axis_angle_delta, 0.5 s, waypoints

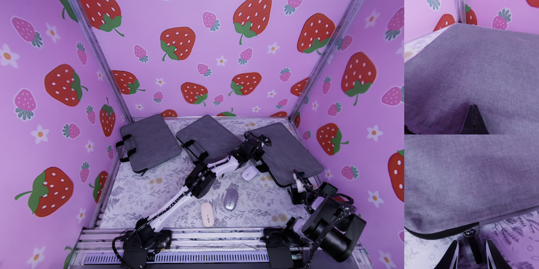R 211 -402 14, 66 5 -75, 8 -100 0, 33. L 455 -285 48, 56 -73 -39, -79 -61 0, 0. Camera -123 63 879, 64 0 -77, -1 -100 -1

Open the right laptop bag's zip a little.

right position: -0.3 0.1 -0.3; rotation: 0.21 0.95 0.24 1.0; gripper: 3.3
left position: -0.2 0.0 -0.8; rotation: 0.16 0.82 -0.55 0.9; gripper: 0.1
